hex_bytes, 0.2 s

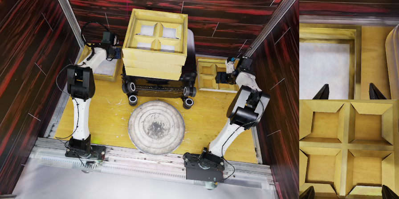R 456 822 574, 2 84 54, 100 1 -4, 86. L -211 815 753, 4 79 62, 100 0 -7, 52. Camera 914, 1 89 46, 100 -1 0

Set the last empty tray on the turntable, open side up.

79380B91B7D577E83E1557408518677D47A882371E
